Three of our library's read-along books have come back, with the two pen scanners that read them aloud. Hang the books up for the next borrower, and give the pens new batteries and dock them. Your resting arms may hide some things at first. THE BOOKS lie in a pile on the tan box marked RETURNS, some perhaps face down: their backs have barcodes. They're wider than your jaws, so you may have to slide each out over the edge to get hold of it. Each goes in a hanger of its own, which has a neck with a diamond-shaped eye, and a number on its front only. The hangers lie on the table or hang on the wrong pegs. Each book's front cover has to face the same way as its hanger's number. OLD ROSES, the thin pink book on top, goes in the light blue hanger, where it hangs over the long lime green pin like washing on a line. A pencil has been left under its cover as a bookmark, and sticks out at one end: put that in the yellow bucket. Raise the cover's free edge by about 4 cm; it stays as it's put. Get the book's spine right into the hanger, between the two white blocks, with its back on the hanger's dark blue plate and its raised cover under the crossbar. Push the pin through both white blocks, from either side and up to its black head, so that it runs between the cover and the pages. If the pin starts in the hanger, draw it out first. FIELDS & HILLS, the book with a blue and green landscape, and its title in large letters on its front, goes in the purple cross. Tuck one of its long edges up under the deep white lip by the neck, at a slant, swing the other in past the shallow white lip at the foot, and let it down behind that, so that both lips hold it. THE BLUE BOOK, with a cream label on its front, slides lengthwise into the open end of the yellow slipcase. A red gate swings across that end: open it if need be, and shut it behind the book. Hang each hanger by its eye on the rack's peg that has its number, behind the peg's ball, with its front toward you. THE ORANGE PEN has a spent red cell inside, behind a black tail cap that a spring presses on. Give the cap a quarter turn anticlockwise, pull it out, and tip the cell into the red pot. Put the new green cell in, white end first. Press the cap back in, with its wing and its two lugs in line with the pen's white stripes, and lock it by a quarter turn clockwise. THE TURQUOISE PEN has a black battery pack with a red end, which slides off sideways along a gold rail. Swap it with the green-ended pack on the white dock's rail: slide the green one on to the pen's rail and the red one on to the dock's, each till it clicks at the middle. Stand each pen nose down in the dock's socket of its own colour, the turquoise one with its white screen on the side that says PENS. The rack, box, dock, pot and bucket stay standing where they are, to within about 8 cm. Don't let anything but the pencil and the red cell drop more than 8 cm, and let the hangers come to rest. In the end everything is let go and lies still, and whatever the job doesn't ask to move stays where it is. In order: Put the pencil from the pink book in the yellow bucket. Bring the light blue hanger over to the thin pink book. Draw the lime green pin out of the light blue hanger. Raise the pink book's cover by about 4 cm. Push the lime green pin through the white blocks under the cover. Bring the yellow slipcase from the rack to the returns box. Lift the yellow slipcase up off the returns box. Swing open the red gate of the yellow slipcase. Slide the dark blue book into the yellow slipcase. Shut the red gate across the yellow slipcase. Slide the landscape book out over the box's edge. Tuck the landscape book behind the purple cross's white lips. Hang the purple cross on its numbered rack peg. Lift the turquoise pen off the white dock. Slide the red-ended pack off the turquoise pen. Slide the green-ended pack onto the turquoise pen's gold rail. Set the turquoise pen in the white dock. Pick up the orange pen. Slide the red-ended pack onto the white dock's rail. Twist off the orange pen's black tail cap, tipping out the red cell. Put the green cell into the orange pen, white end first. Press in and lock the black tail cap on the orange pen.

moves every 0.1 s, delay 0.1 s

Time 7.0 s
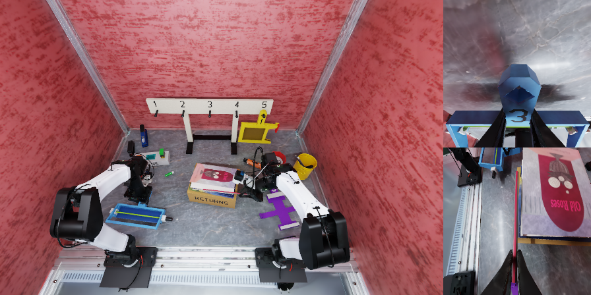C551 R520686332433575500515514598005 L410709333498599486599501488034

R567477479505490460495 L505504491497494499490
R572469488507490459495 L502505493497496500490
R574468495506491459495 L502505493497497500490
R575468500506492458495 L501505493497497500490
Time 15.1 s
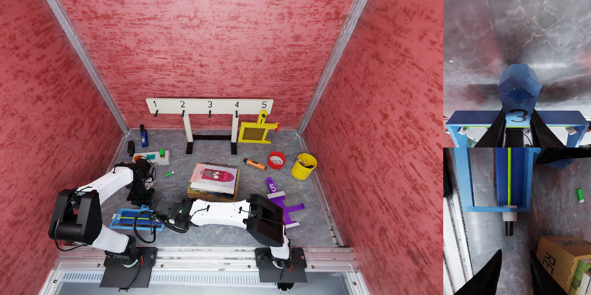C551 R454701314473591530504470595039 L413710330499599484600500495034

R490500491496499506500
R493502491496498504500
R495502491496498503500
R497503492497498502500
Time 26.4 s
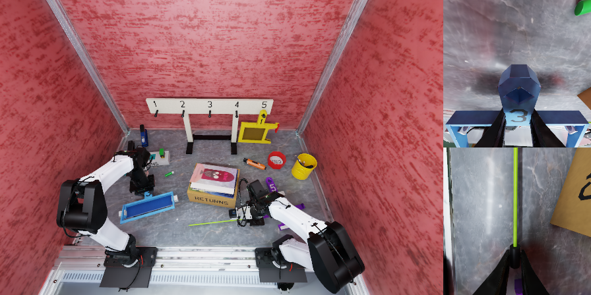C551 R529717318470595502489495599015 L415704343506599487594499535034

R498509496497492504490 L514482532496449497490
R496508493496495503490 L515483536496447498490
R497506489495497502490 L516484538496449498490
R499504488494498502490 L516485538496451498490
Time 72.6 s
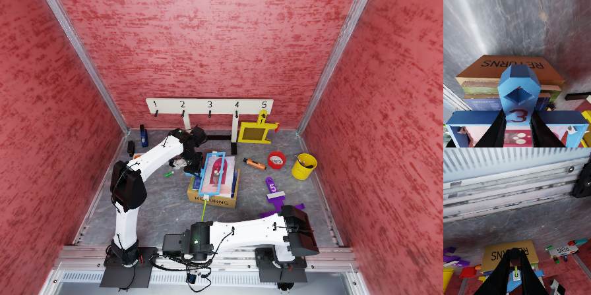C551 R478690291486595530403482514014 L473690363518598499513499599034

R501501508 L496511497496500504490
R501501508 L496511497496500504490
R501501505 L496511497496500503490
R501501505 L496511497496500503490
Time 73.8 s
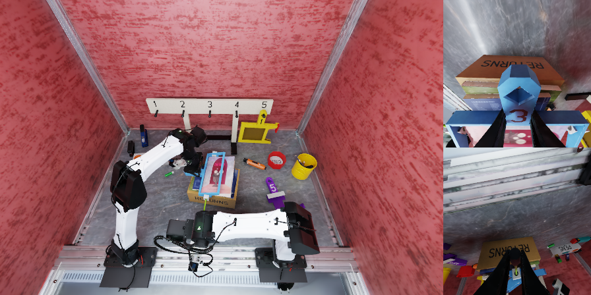C551 R479690298486595529403482514014 L473690363518598499513499599034

R501501509 L496511497496500503490
R501501509 L496511497496500503490
R501501505 L496511497496500503490
R501501505 L496511497496500503490
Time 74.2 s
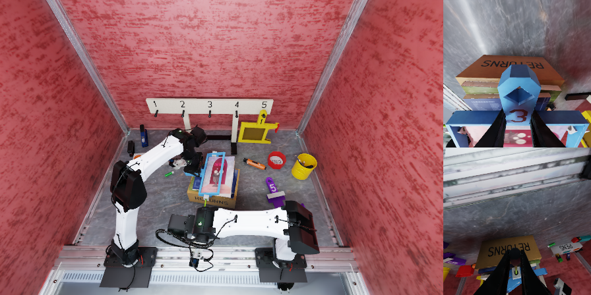C551 R479690301486595530403482514014 L473690363518598499513499599034

R501501506 L496511497496500503490
R501501508 L496511497496500503490
R501501508 L496511497496500503490
R501501508 L496511497496500503490
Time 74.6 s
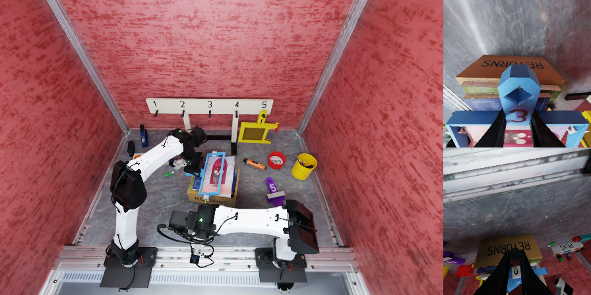C551 R480690304486595529403482514014 L473690363518598499513499599034

R501501505 L496511497496500503490
R501502505 L496511497497500503490
R501501506 L496511497496500503490
R501502508 L496511497496500503490
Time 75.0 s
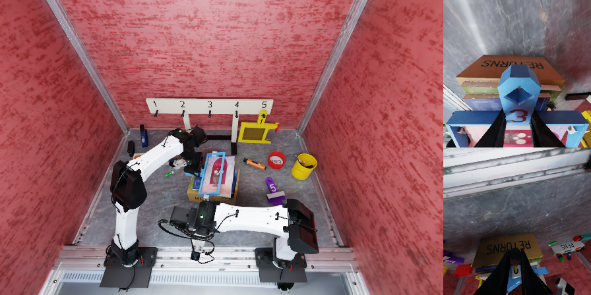C551 R480689306486595529403482513014 L473690363518598499513499599034

R501502509 L496511497496500503490
R501502508 L496511497497500503490
R501502505 L496511497496500503490
R501502505 L496511497496500503490
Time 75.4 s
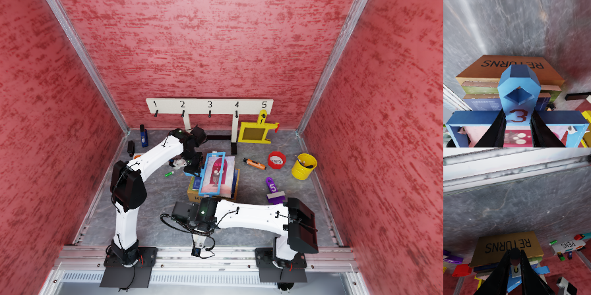C551 R480689309486595529403482514014 L473690363518598499513499599034

R501502506 L496511497496500503490
R501502508 L496511497496500503490
R502502509 L497511497497500503490
R501502508 L497511497496500504490
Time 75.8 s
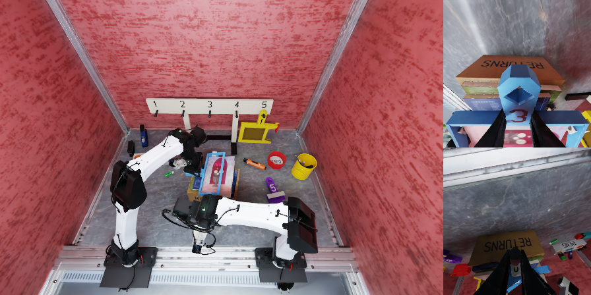C551 R481689311486595529403481514014 L473690363518598499513499599034

R501502505 L496511497496500503490
R500502505 L496511497496500503490
R501502506 L496511497497500503490
R501502508 L496511497497500503490
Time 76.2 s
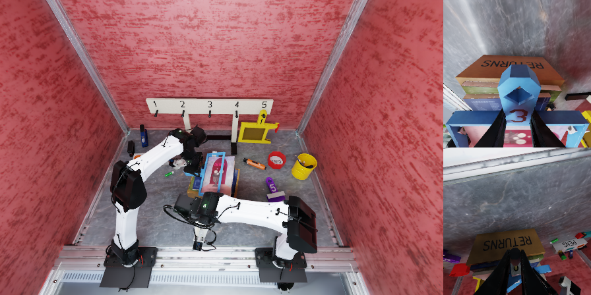C551 R481689313486595529403481513014 L473690363518598499513499599034

R501502509 L496511497496500504490
R501502509 L496511497496500504490
R500502506 L496511497497500503490
R500502504 L496511497496500503490
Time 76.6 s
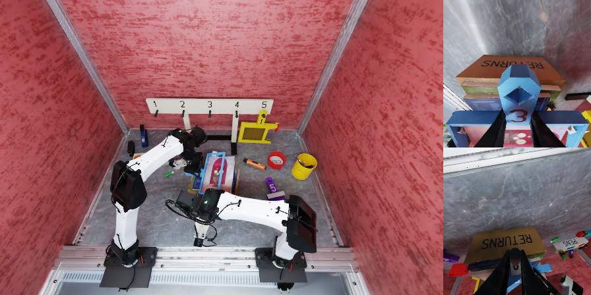C551 R481689316485595529403481513014 L473690363518598499513499599034

R500502501 L496511497497500503490
R499502501 L496511497497500504490
R499502501 L496511497496500504490
R499502501 L496511497496500503490
R499502501 L496511497497500503490
R499502500 L496511497497500503490
R499502500 L496511497496500504490
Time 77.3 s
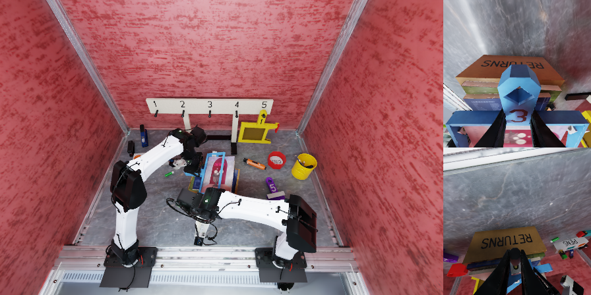C551 R481689317485595529403481513014 L473690363518598499513499599034

R500502500 L496511497496500504490
R500502499 L496511497496500503490
L496511497497500503490
R500502499 L496511497496500503490
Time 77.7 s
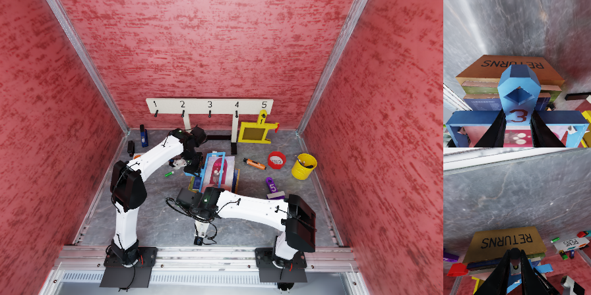C551 R481689317486595529403482513014 L473690363518598499513499599034

R500502499 L496511497496500504490
L496511497497500503490
L496511497497500503490
L496511497496500503490
L496511497496500504490
L496511497497500504490
L496511497496500503490
R500502501501500500490 L496511497497500503490
R500502503 L496511497496500503490
R500502503 L496511497496500503490
R500502502 L496511497497500503490
R501502505 L496511497496500503490
R502502507 L496511497496500504490
R502502508 L496511497496500503490
R502502509 L497511497497500503490
R501501509 L496511497496500503490
R502501508 L496511497496500503490
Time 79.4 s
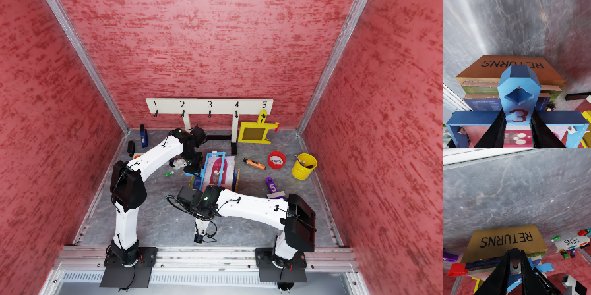C551 R482689319486595529403481514014 L473690363518598499513499599034

R502501509 L496511497496500503490
R502501510 L496511497497500503490
R501501509 L496511497497500503490
R502501509 L496511497496500503490
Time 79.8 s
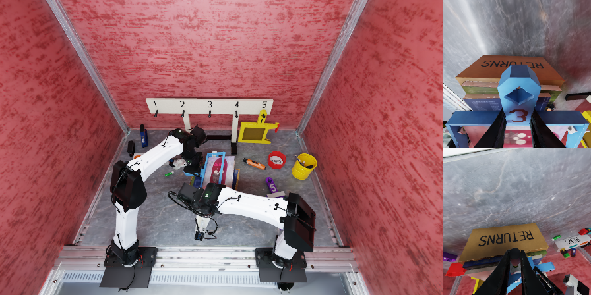C551 R482689321486595529403481514014 L473690363518598499513499599034

R502501509 L496511497496500503490
R502501509 L496511497496500503490
R502501510 L496511497496500503490
R501502510 L496511497496500503490
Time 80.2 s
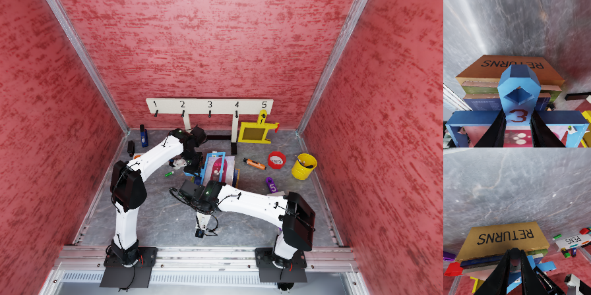C551 R482689323486595529403481514014 L473690363518598499513499599034

R501501509 L497511497497500503490
R501502510 L496511497497500503490
R502502510 L496511497496500503490
R502502510 L496511497496500503490
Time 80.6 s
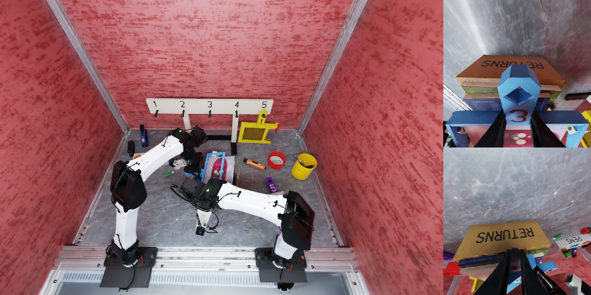C551 R482689325486595529403481513014 L473690363518598499513499599034

R502502508 L496511497497500503490
R502502505 L496511497496500503490
R502502505 L496511497496500503490
R502502505 L496511497496500503490
R502502505 L496511497496500503490
R502502505 L496511497496500503490
R502502505 L496511497496500503490
R502502505 L496511497496500503490
R502500508502501499490 L496511497496500503490
R502499511504502499490 L496511497496500503490
R502497513505502500490 L496511497496500503490
R502496516506503500490 L496511497496500503490
R502495519507503500490 L497511497496500503490
R503494519507503500490 L496511497497500503490
R502494518507503500490 L496511497496500503490
R502495518507503500490 L496511497496500503490
R502495518506503500490 L497511497496500503490
R502495518507503500490 L497511497497500503490
R502495518507503500490 L496511497497500503490
R502495518507503500490 L496511497496500504490
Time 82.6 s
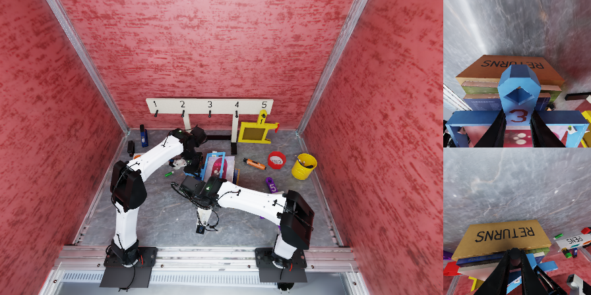C551 R483689326486595528403482513014 L473690363518598499513499599034

R502495518507503500490 L496511497496500503490
R502495518507503500490 L496511497496500503490
R502495518507503500490 L496511497496500503490
R502495518507503500490 L496511497496500503490
R501497509503502500490 L499508498497500502490
R500500501500500500490 L501504498498500500490
L501504499
L501504499
R500500502500500500526 L500504499
R500500502500500500526 L500504499
R500500502500500500521 L500504499
R499496500 L500504499
R499494499 L500505499
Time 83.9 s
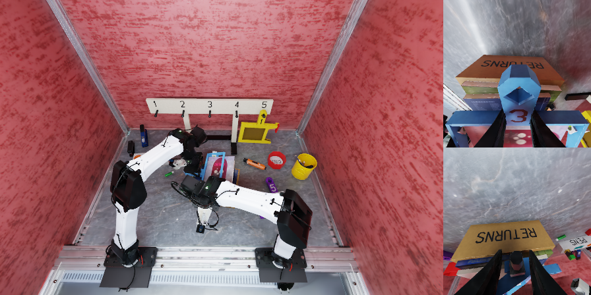C551 R483691327488595528402483514038 L473690363518598499513499599034

R499494499 L500505499
R499494499 L500504499
R504486489501501500500 L500504499
R510477479500502499500 L500505499
R509469473500501500500 L500494497
R506464470 L499484495
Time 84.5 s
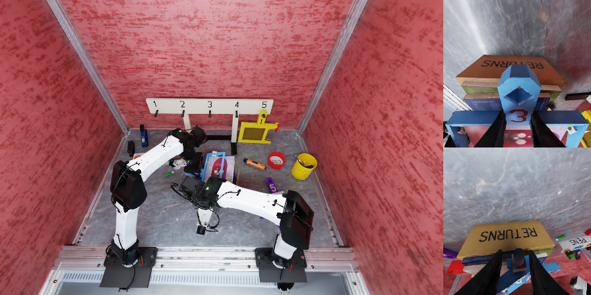C551 R484688324488595527402484514039 L473690363518598499513499599034

R501474480501501502500 L499474497499502500490
R499486490500502503500 L500464499502504499490
R509490503500509507531 L480464510505509500490
R517487510500514513531 L458469519507514503490
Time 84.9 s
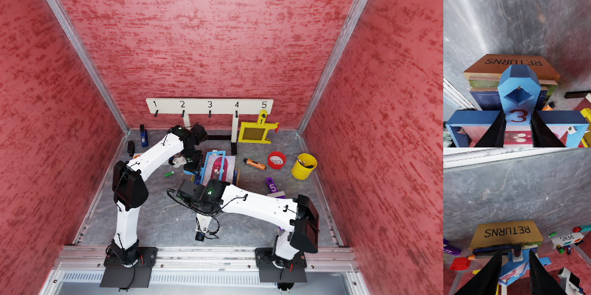C551 R483680318485595528403480513046 L473685363517599498515499599034

R525484515499519518517 L440474523507517506490
R526484518499521521500 L428473527508517508490
R520486521499522524500 L427471523509518509490
R515490522499522525500 L429469517509520510490
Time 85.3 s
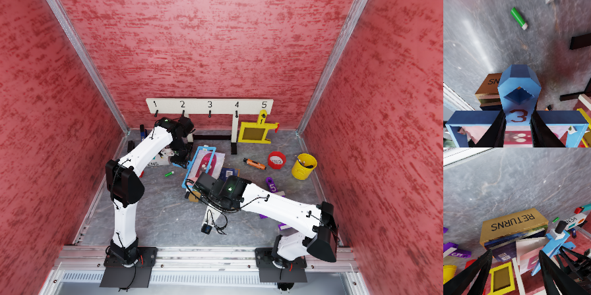C551 R492675323476591533411466529069 L456682371510599501527496596034

R510491528499524528500 L431467513510520512490
R506490534500525531500 L431462513511519513490
R503489542501526533500 L437458514514518515490
R501488547503527534500 L442456515517517517490
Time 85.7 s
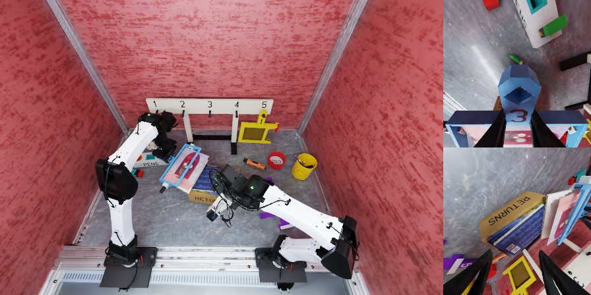C551 R500673332464584541432447550069 L435680376499600503542497591034

R500486552503526535500 L453458518519516518490
R501485554504526535500 L461460524520515519490
R504482555505525536500 L471465531522514521490
R507480554505525536500 L476467537523514522490
